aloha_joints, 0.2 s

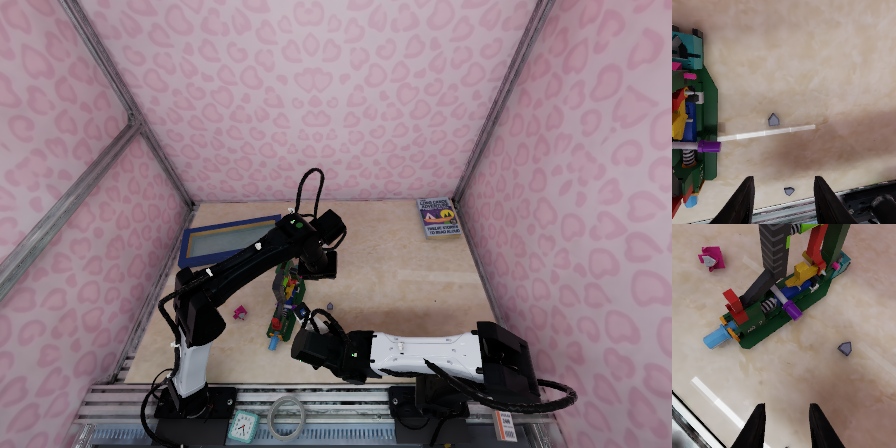R joints 79 74 46 -28 28 29, 140 -9 128, 55 39 -74, 64 -77 7, 31. L joints -49 118 116 -76 3 -47, 288 -35 171, 9 -18 -98, -5 -98 18, 43. Camera -114 -80 884, 64 1 -77, 0 -100 -2
[-0.856, 2.064, 2.033, -1.320, 0.045, -0.817, 0.46, 1.378, 1.299, 0.799, -0.484, 0.493, 0.504, 0.33]

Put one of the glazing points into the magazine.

[-0.874, 2.157, 1.988, -1.300, 0.049, -0.846, 0.44, 1.378, 1.299, 0.799, -0.484, 0.493, 0.504, 0.34]
